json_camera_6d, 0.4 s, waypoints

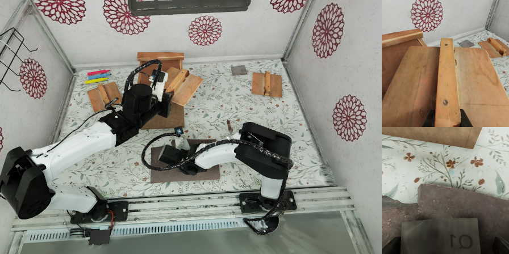R -36 100 923, -14 -15 98, 97 -21 11, 86. L -80 -117 790, 44 -52 73, 89 38 -26, 19. Camera 861, -2 -53 -85
{"right": {"position": [-0.036, 0.100, 0.923], "rotation": [-0.187, -0.966, -0.176, 0.972, -0.208, 0.107], "gripper": 0.086}, "left": {"position": [-0.080, -0.117, 0.790], "rotation": [0.147, -0.762, -0.631, 0.886, 0.385, -0.258], "gripper": 0.019}}

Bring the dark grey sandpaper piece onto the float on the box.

{"right": {"position": [-0.040, 0.097, 0.918], "rotation": [-0.160, -0.972, -0.170, 0.970, -0.187, 0.154], "gripper": 0.057}, "left": {"position": [-0.080, -0.117, 0.790], "rotation": [0.138, -0.759, -0.636, 0.884, 0.384, -0.266], "gripper": 0.000}}
